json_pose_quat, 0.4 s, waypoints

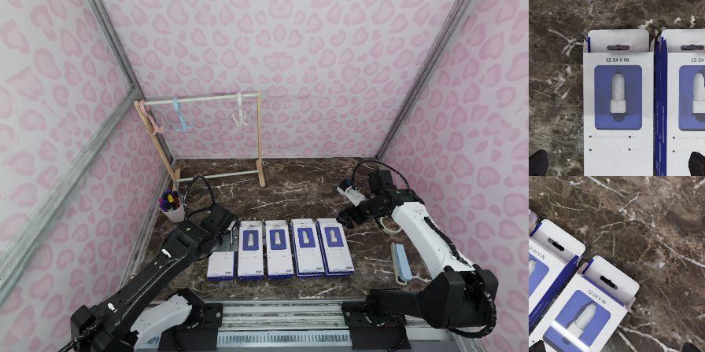R 293 -250 168, 36 27 -89, 59 -81 -1, 97. L 197 221 155, 41 2 -91, 2 -100 -1, 98. Camera -119 65 876, 64 -1 -77, -1 -100 0
{"right": {"position": [0.293, -0.250, 0.168], "rotation": [0.077, -0.925, -0.300, -0.219], "gripper": 0.097}, "left": {"position": [0.197, 0.221, 0.155], "rotation": [0.008, -0.977, -0.009, -0.212], "gripper": 0.098}}

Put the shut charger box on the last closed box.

{"right": {"rotation": [0.078, -0.924, -0.307, -0.216], "gripper": 0.098}, "left": {"position": [0.194, 0.222, 0.160], "rotation": [0.011, -0.978, -0.015, -0.207]}}
